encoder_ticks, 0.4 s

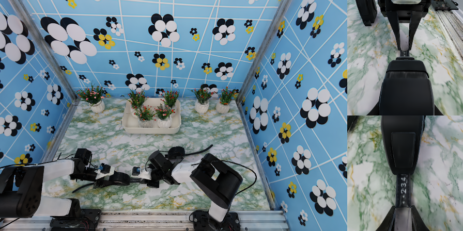R joints 53 99 38 11 -28 -31, 167 40 19, -3 73 -69, 100 5 1, 22. L joints 2 82 22 -31 60 90, 161 162 41, 1 -87 -50, -100 -2 1, 43. Camera -101 -96 873, 62 -1 -78, 2 -100 3
2652,3179,2478,2172,1733,1699,22,2068,2979,2304,1696,2728,3075,43

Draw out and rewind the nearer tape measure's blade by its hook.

2699,3235,2538,2200,1774,1774,0,2068,2979,2304,1696,2728,3075,0
